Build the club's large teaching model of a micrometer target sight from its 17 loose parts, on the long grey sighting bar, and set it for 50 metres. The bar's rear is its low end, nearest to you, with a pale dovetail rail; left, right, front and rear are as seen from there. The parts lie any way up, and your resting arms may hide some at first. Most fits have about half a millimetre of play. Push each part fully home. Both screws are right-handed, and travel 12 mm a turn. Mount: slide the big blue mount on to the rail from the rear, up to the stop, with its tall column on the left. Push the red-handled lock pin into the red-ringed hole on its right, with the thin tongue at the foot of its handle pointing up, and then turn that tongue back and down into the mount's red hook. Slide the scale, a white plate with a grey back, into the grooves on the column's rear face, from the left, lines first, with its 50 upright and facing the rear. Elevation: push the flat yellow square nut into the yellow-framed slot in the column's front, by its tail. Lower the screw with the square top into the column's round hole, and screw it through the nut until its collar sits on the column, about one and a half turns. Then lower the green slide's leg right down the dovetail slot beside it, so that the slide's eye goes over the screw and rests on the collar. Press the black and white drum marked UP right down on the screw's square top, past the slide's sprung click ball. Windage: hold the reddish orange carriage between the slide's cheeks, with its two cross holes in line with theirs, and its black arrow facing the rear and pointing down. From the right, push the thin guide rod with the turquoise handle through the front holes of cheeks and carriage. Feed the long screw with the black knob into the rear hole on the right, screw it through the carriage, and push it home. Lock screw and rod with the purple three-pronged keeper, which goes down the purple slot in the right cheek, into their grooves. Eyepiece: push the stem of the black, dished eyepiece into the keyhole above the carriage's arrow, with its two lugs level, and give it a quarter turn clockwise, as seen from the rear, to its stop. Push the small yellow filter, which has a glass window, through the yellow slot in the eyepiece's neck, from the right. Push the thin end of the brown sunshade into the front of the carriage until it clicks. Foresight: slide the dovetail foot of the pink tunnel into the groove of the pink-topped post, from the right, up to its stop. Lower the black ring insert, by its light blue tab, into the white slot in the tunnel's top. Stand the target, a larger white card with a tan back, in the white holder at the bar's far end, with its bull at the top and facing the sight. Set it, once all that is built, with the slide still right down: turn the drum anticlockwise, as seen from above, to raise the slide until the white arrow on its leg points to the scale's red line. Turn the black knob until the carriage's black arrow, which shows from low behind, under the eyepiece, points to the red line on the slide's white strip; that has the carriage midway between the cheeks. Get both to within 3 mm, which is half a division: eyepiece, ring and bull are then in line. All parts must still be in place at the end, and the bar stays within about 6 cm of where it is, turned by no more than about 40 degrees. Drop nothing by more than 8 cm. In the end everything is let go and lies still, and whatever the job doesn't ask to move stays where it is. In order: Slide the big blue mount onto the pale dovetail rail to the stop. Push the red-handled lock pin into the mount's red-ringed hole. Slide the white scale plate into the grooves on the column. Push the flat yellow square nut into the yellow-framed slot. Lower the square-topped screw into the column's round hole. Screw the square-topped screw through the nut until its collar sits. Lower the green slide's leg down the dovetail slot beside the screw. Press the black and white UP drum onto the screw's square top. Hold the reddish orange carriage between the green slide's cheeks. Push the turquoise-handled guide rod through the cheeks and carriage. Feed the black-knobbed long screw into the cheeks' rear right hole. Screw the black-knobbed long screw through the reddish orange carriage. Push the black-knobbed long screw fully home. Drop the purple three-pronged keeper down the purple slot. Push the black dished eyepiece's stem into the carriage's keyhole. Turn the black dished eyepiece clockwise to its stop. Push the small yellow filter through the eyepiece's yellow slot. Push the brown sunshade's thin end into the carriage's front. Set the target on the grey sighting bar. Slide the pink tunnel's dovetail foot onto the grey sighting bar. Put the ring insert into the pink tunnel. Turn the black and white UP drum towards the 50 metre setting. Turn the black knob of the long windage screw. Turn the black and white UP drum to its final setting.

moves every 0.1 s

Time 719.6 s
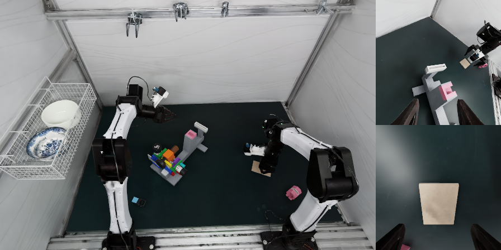C551 R588711359500600499537501593085 L482667399589541520539454420053

L504503523517506490500
R499499501 L504505521516506491500
R499499502 L503506519514505491500
R499499502 L503505518513505492500
R499499502 L501503517514505492500
